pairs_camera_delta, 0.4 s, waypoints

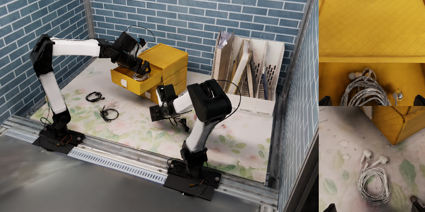R 9 30 1379, -23 9 97, 95 -19 25, 81. L -86 -180 1412, 49 16 86, 77 38 -51, 89. Camera 919, 0 -80 -60

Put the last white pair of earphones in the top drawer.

R: position x=+0 y=+0 z=+0 rotation rx=+0.0 ry=+0.1 rz=+0.0 | L: position x=-25 y=-45 z=-33 rotation rx=-4.1 ry=-4.3 rz=+1.0 grip=+1
